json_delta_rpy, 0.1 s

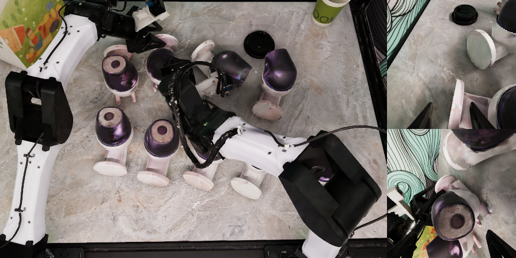R 410 -1 115, 84 22 -50, -47 -18 -87, 90. L 563 44 69, 21 -76 -61, -98 -21 -6, 48. Camera -1 -21 828, 37 -3 -93, -1 -100 2

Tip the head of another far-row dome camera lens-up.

{"right": {"grip": 0.95}}
